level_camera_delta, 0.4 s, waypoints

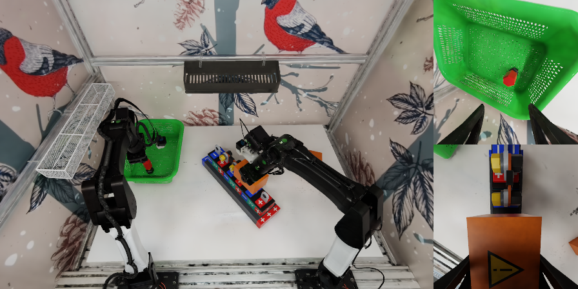R 129 699 438, -21 94 25, 79 1 62, 72. L -313 715 547, -4 94 33, 26 33 -91, 66. Camera 887, 0 77 64, 100 0 0

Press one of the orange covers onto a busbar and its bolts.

R501515500501502500459 L500500500500500500500
